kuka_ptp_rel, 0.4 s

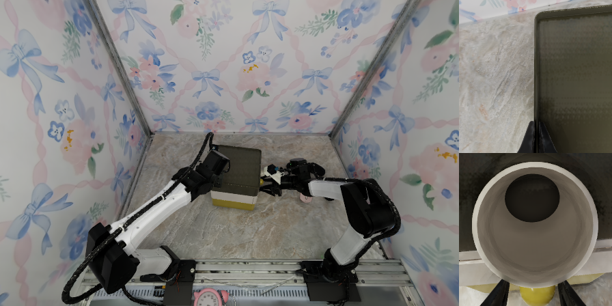R joints 16 101 47 9 -54 -37, 334 -70 95, 18 89 -42, 98 -21 -4, 50. L joints -38 74 67 -45 -25 -19, 309 151 223, 69 -2 -72, -14 -98 -11, 5. Camera -112 85 859, 64 -1 -77, 0 -100 1

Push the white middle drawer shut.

R: PTP_REL {A1 -2.98, A2 -1.67, A3 0.08, A4 -5.55, A5 -2.11, A6 -4.12}
R: GRIP(49.8)
L: PTP_REL {A1 0.07, A2 -0.02, A3 -0.01, A4 -0.05, A5 -0.09, A6 -0.11}
L: GRIP(0.0)
